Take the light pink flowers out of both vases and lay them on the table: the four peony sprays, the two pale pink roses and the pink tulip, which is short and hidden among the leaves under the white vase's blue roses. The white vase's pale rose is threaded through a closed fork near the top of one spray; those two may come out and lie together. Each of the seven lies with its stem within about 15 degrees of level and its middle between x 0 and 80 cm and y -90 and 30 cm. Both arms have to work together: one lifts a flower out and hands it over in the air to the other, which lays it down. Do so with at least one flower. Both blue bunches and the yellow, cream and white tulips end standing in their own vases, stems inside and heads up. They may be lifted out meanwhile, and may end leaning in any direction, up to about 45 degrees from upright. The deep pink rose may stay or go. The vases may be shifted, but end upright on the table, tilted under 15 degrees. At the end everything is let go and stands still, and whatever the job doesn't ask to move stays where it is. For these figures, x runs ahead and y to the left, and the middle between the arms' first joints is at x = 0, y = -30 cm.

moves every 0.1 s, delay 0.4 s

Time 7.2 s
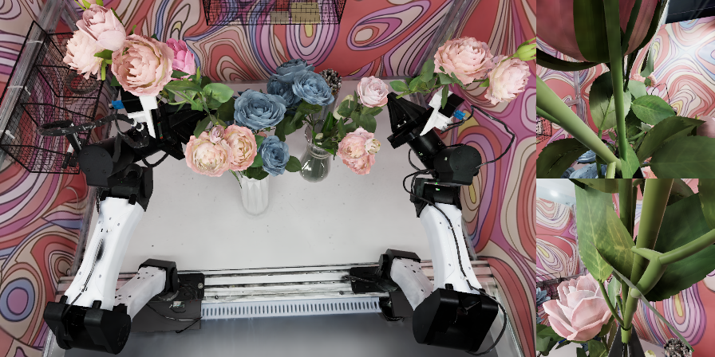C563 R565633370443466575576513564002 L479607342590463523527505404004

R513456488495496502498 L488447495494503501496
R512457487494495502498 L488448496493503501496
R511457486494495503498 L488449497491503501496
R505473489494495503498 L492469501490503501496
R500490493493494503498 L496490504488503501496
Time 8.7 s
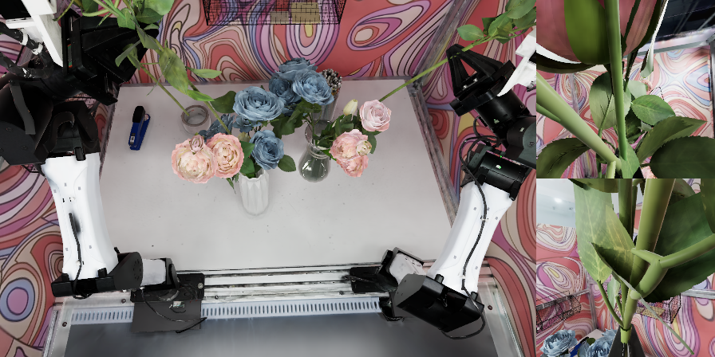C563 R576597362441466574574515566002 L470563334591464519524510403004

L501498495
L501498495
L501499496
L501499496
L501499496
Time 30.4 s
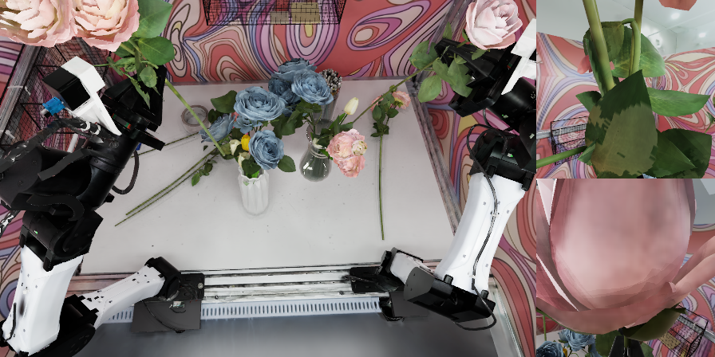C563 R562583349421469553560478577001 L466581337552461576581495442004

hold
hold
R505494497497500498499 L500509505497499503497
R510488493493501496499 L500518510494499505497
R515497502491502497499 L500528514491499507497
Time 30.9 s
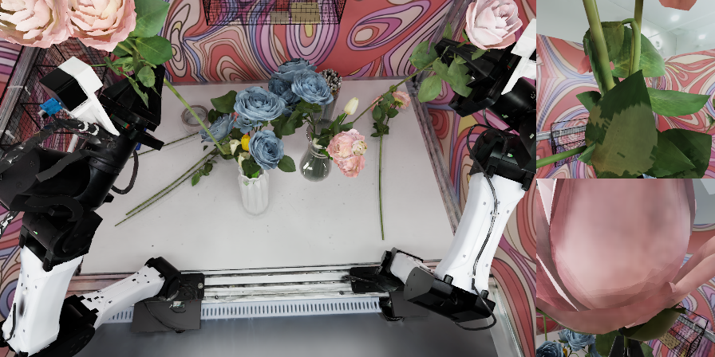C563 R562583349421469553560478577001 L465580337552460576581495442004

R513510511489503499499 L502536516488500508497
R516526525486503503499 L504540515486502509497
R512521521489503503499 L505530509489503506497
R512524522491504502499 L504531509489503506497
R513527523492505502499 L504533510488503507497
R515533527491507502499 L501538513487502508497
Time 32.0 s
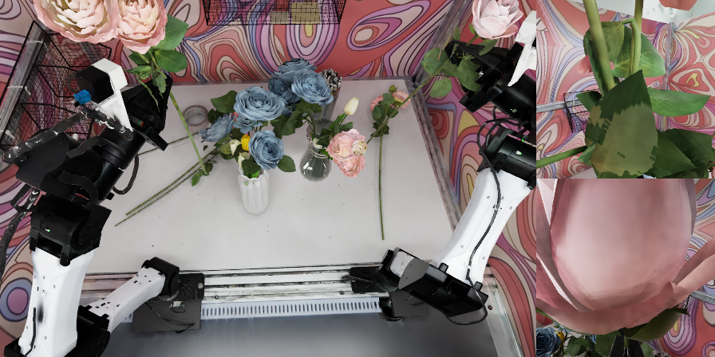C563 R573594360428481567568497573001 L463596346551481584585497448004

R511528522492508499499 L502536514488503507497
R511530523491509497499 L502539515487503508497
R513536526489510497499 L500542517486503509497
R510526520493507497499 L501533513489503507497
R510526519492507495499 L500536514488503507497
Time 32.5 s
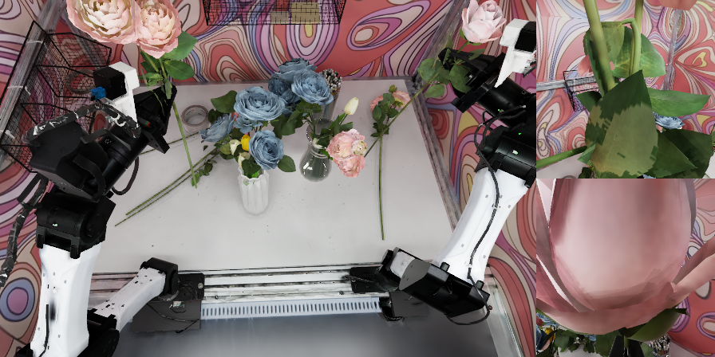C563 R577605368434488574574508567001 L462606350551495586586497448004

R510528519491508494499 L498539514487503508497
R510529520490508493499 L496540515487503508497
R511532520488508492499 L495545517485503509497
R511532519487507491499 L495548517484504508497
R510528516488506491499 L496543515486504507497
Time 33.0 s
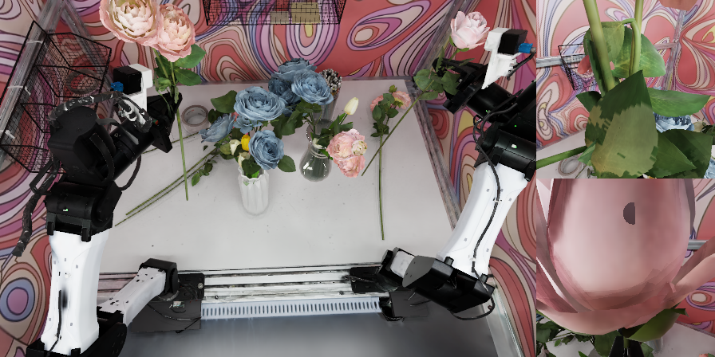C563 R582617376442500581580518557001 L461618356551510585586497449004

R510529515488506491499 L495544514486504507497
R510530515487505490499 L495544514486504507497
R509525514489504491499 L494540512487504506497
R510526514488504490499 L493541511487505506497
R511528514487504490499 L493543511486505506497
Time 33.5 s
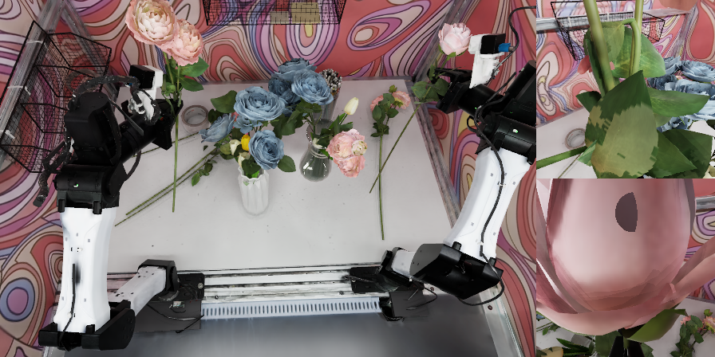C563 R587632383452520585587523543001 L457633365549529582586496450004

R510524513489503490499 L494541510487505505497
R511526514488503490499 L495543509486505505497
R512528514487503489499 L495545509486505505497
R511524514489502490499 L496541507487505504497
R513526514488502489499 L496544507486506504497
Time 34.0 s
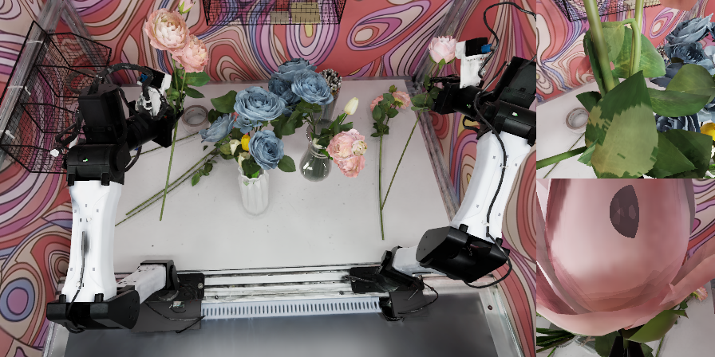C563 R591645388461542582592524532001 L453648372547545576586495449004

R514528514487503489499 L496545506486506504497
R512525515489502490499 L497542505487506504497
R513528515488502490499 L498545503486506504497
R515530516488502489499 L499546501485506504497
R514526516489502490499 L498543500486506504497
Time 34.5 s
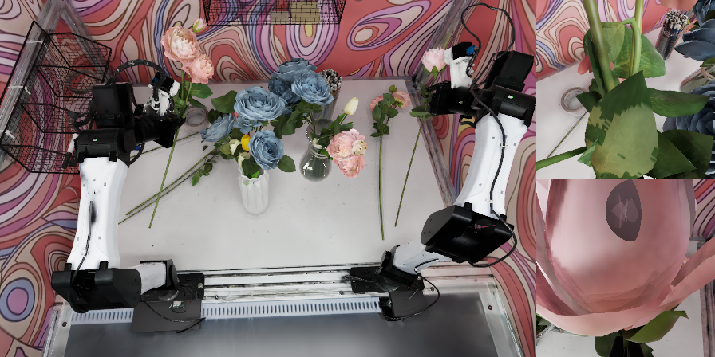C563 R597658392471562573596520521001 L450664377546559566585494447004

R515529517489502490499 L499545499485506505497
R516530517488502490499 L500547497485506506497
R515529517489501490499 L501545496486506506497
R515532518489501490499 L503546493485507506497
R515534517489501490499 L506545491486508506497
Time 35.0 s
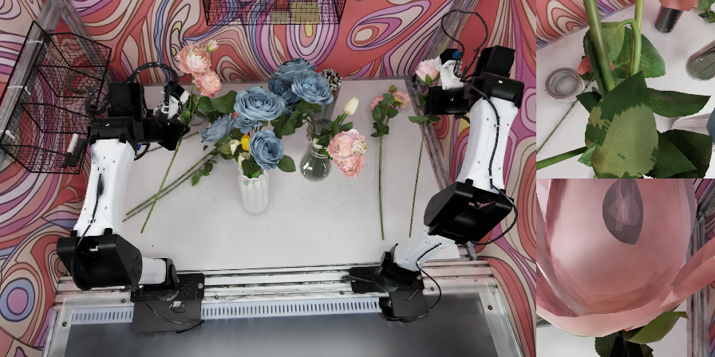C563 R603672396482578560598513513001 L449680380546571553581490443004

R516534518489501489499 L507544489486508506497
R516536518489501489499 L508544487485508507497
R516537518488501489499 L508542487486508507497
R516538518488501490499 L508541485486508507497
R511526515492501492499 L505532485488506505497
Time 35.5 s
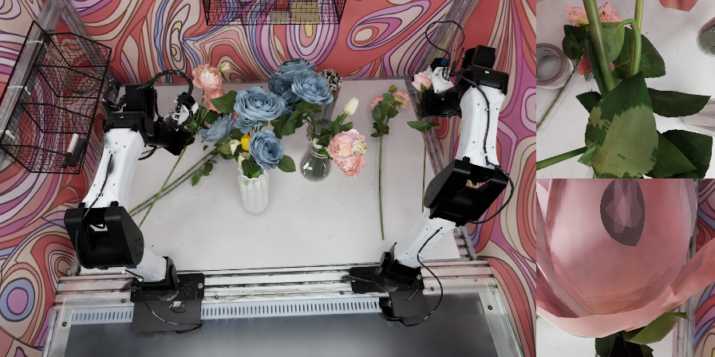C563 R609687400493589545600504506001 L450695381543581540578488439004

R511527513493501492499 L505531485488506505497
R511529513492501492499 L506532484488506505497
R513536516491502491499 L509538482486507506497
R509531515493501493499 L507532483488506505497
R509533513492502493499 L506531484489506505497
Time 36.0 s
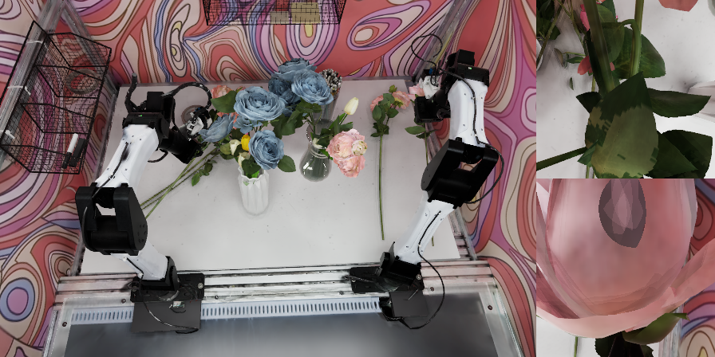C563 R615702404505596528600494503001 L453709379539588526574487434003

R511531514493502492499 L506531484490506505497
R514536516492503491499 L508535482489506506497
R510532512493502493499 L506530484489505505497
R508533510493502493499 L505529485490504504497
R507529511495501494499 L503527487492504504497
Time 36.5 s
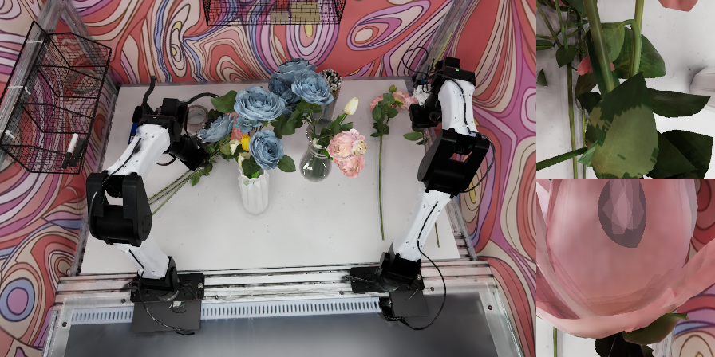C563 R620715406514598516599486502001 L456719376535593514570485430003

R507527513496501494499 L504528485492504504497
R506527512496501494499 L504526485491504503497
R503519510498501496499 L502518488493503502497
R500516509500500497499 L500516490494501501497
R498513509 L499515489494501501497
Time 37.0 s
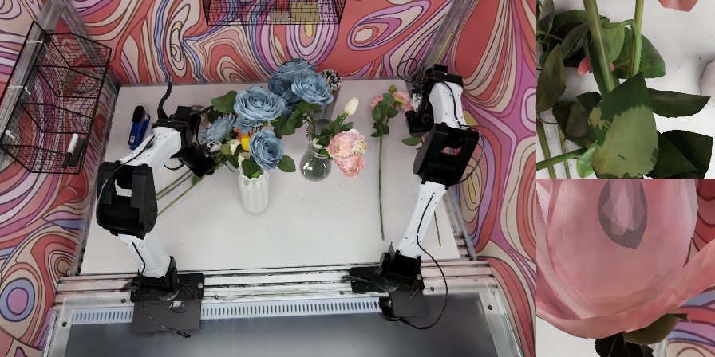C563 R625727408522597505597478502001 L458729373530595506566484427003

R498515509 L500517489494501501497
R496517507 L500517489494501501497
R496517506 L500516489494501500497
R496517506 L500514489494501500497
R496519505 L500514489494501500497
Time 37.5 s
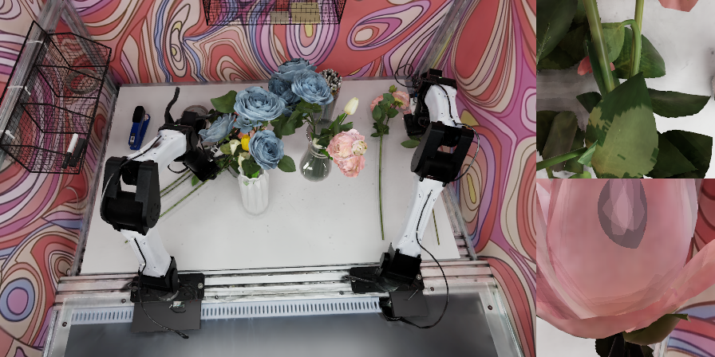C563 R627734410526597502597474501001 L459734372528596504565484426003

R496517506 L500513488494501500497
R496515505 L500512488493500500497
R495514504 L500509488493500500497
R495513503 L500508488493500500497
R495512504 L500507488494500500497
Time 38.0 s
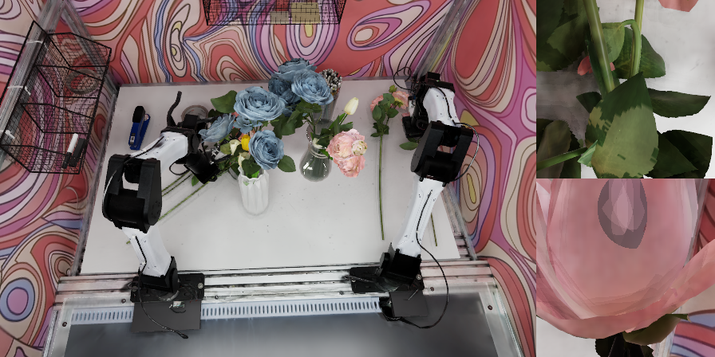C563 R627736410526596502596474501001 L459737372528596504565484425003

R495511504 L500507488494500500497
R495511504 L500506489494500500497
R496509503 L500504491495500500497
R497505503 L501501494496500500497
R498502502 L501499496
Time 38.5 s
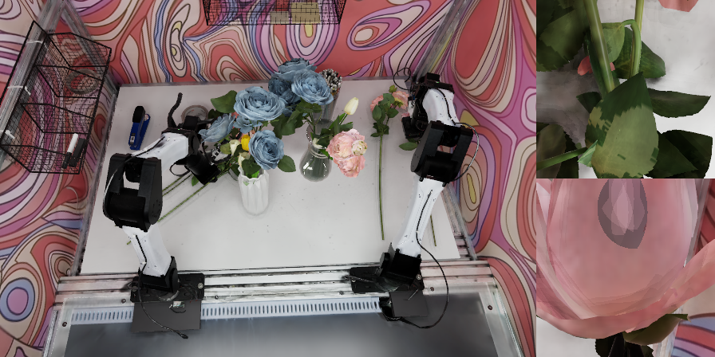C563 R627737410527596503596473501001 L459739372528596503565484426003

R499502501 L501499497
hold
hold
hold
R499502499 L501499502
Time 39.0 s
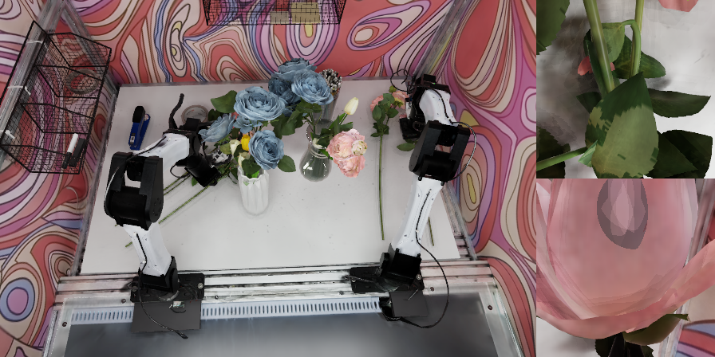C563 R626740411527596503596473501001 L459741369527596499565481426003

R499501499 L501499502
R499501499 L501499502
R499501499 L500499503
R499501499 L500499503
R499501498 L500499502
R499501498 L500499502
R499501498
R499501498
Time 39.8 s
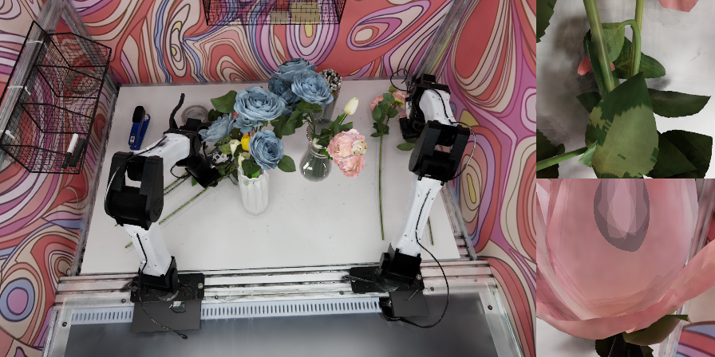C563 R626740411527596503596473501001 L459741369527596498564480426003

R499501498499500500527 L500499501501500500525
R500501498499500500527 L500499501501500500525
R500500499499500500518 L500499501501500500518
R501497500
R501497500
R501497500
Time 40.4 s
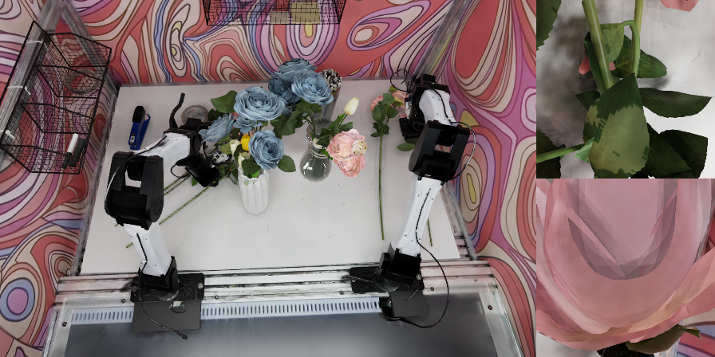C563 R626740411527596502596473501017 L459741369527596498564480426018

R498487500 L498494501
R495477500 L496488501
R490463500502499500500 L495483501
R486453502505498501500 L494479500
R486451503507499501500 L494478499
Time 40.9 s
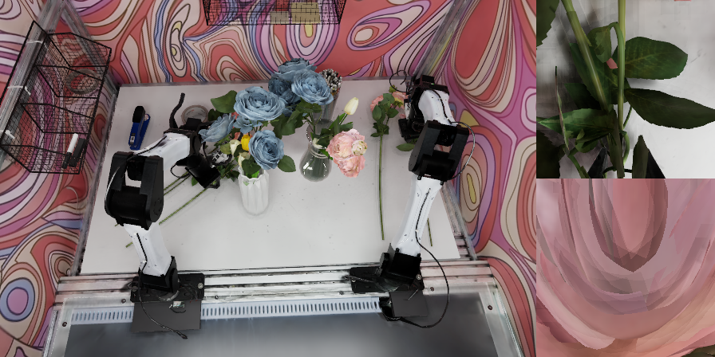C563 R626741411527596502596473502027 L459741369527596498564480426027

R482445503514496504500 L492472497502500498500
R478441505521493507500 L490467496503500498500
R473443503525490510500 L491466492504500496500
R472448507528488510500 L494467489506500494500
R471455510529487510500 L498474483507499492495
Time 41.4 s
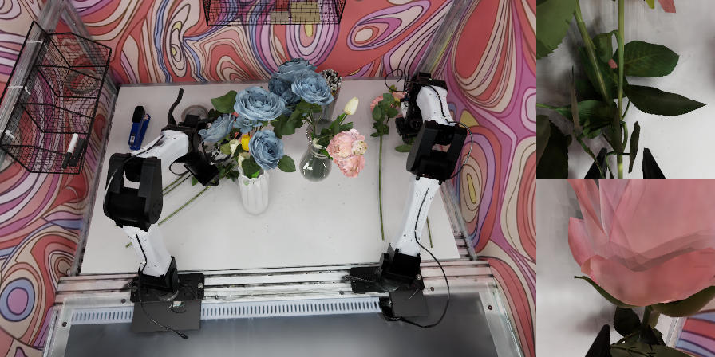C563 R621736408524597498597476506027 L459737369528596498565480426027

R470460511530486511500 L500482477508499491495
R469460512531486510500 L503489473508498490494
R469457512532485510500 L506489477510498490500
R469455512533485510500 L508488481512497489495
R469454511533485510500 L509487483513496489500
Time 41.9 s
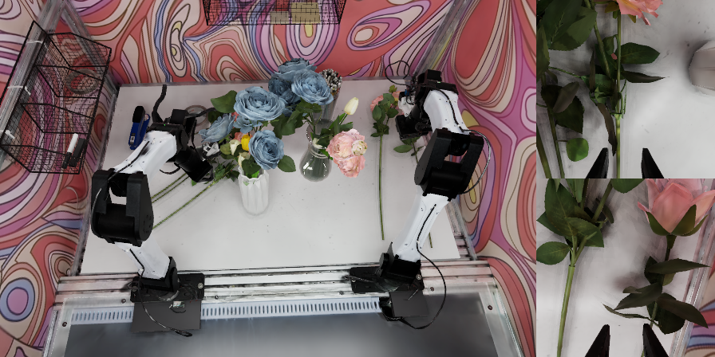C563 R610723403509598517599488512027 L456725367532595506566482427024

R469455509533485510500 L511487483513496489500
R469455507533486510500 L512486484513496489500
R469454506534486509500 L512486486513496489500
R469453505534486509500 L513486487513497489500
R469452504534485509500 L514485489512497489500
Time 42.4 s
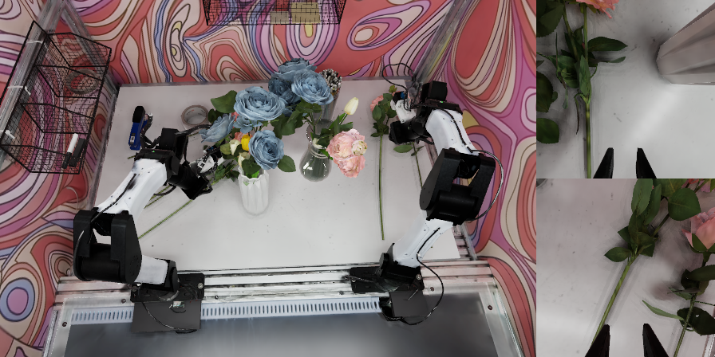C563 R598716399490591541597500525027 L458722356541589518566484426017

R469452502534485509500 L514485490512497489500
R469451500534485509500 L514483492512497489500
R469451498534485509500 L513482493512496488500
R470449496535484509500 L513480495512496488500
R470448494535484509500 L513479496512497488500
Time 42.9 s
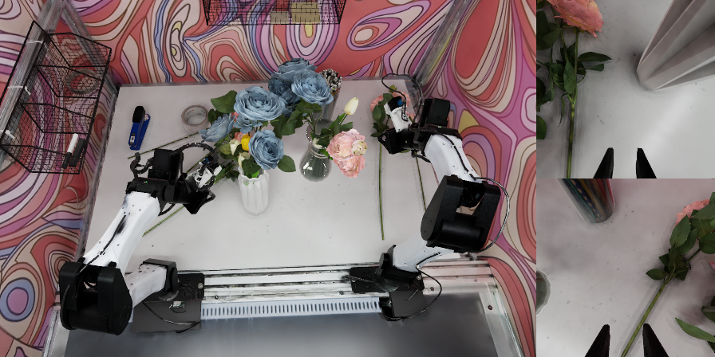C563 R587710394471574560592505538027 L462716349550580533568488427017

R470447491534484509500 L514477498511497488500
R470446489534484509500 L514475500511497488500
R470445485534483509500 L514473502511497488500
R470445482533483509500 L513472503511496488500
R470444478533482508500 L512470505512496488500
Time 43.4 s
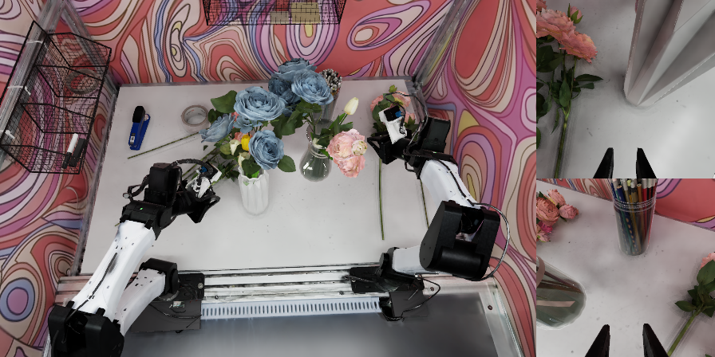C563 R576703389451551571584505554027 L467709345557568546569491428017

R469443475532482507500 L512468507512495488500
R469444472532481506500 L511466509512495488500
R470444469532481506500 L511464509512494488500
R471445465531480505500 L510462510512494488500
R471446462531480504500 L511459511513494487500
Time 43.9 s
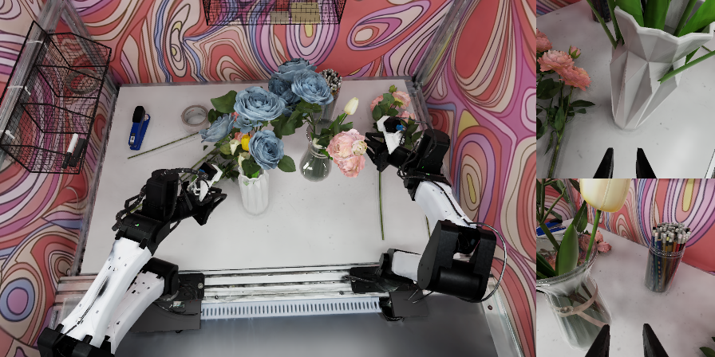C563 R566693382434524571573499568027 L473698343565554553568490427017

R470444459531480502500 L510456511514493486500
R470446457531480502500 L509453511515493486500
R470447455530481502500 L508450510516493485500
R471450454530481502500 L507449510516493485500
R481462465523487501500 L503458510513494488500
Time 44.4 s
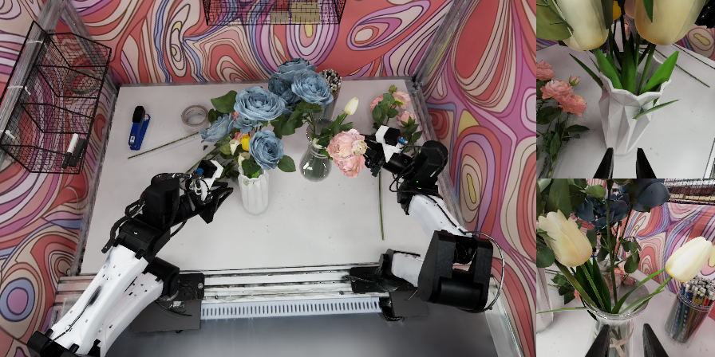C563 R555681372418499558557486581027 L478688343570540559568488427017

R491474476516493501500 L499466509511494491500
R498483485510498501500 L496473508509495493500
R499488489507499501500 L497477506508496494500
R500491492505500500500 L497478506507496495500
R500492493505500500500 L497479505507497495500
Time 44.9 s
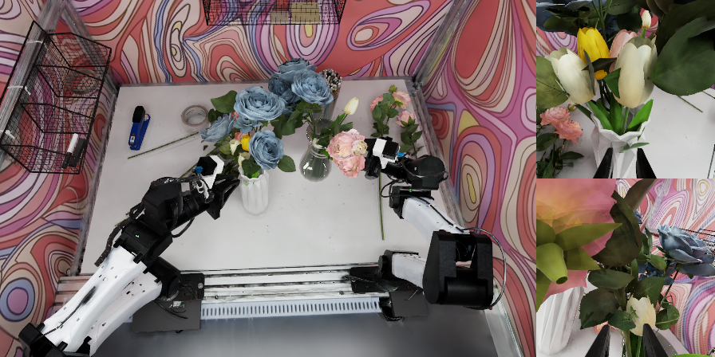C563 R545668360408484535538465586027 L483678344573525564568488428017

R500493494504500500500 L498482504506497496500
R500494495504501500500 L498487502504498497500
R500496497 L499493501
R500498499 L500498501
hold
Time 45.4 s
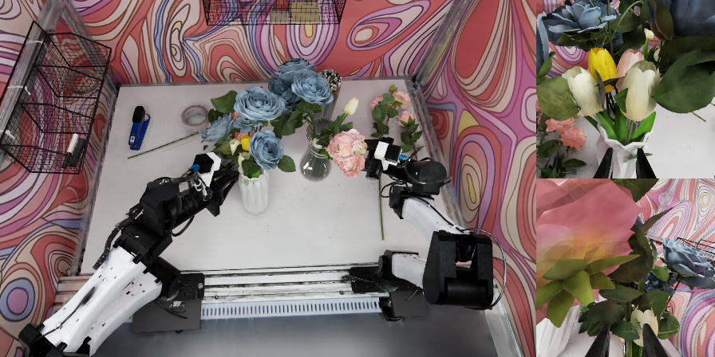C563 R545665358407482532537461584027 L482674345571520567570488429017

R501501502
R501501502 L501502500
R501501502 L500502500
R500501502 L500502500
L500503500
